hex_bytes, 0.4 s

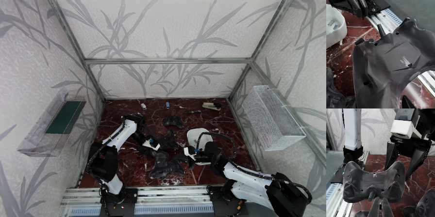R 70 713 231, -100 9 -2, -2 -2 100, 2. L -46 747 270, 65 62 -44, -55 -3 -84, 51. Camera 912, 0 79 62, 100 0 0

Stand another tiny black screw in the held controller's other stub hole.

80D8047F88038057F6FFF800800800800800800DE8
